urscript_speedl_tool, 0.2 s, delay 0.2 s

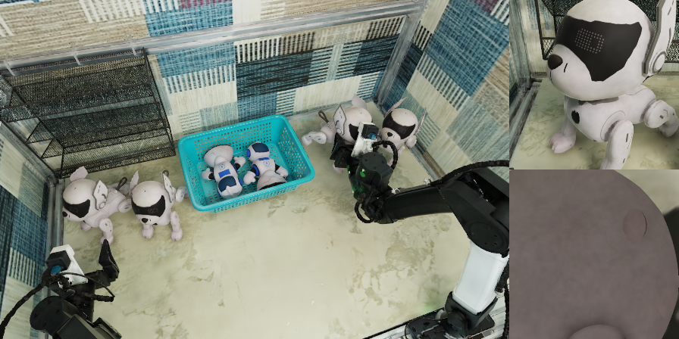R 275 677 581, -1 6 100, 99 12 0, 71. L -390 706 260, -25 10 96, 97 -2 25, 91. Camera 823, 0 82 57, 100 -1 0

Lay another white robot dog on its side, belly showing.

speedl(in_tool([-0.017, 0.050, -0.109, -0.44, 0.09, 0.00]), a=5) # right
rq_move(169) # right
speedl(in_tool([0.000, 0.000, 0.000, 0.00, 0.00, 0.00]), a=5) # left
rq_move(0) # left
